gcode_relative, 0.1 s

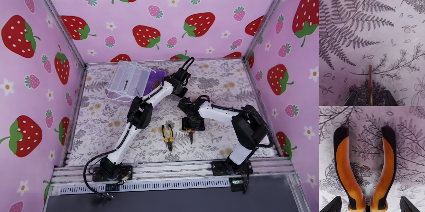R 212 -125 27, -2 0 -100, -8 -100 0, 70. L 471 -91 18, 36 -31 -88, -65 -76 0, 32. Camera -166 48 971, 50 0 -87, -4 -100 -3

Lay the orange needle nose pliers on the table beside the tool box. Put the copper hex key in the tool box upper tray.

T1 G91 G1 X-0.2 Y0.2 Z0.3 A0.0 B0.0 C0.0 S70.6
T2 G91 G1 X0.0 Y-0.1 Z-0.8 A-0.1 B-0.1 C0.0 S31.9
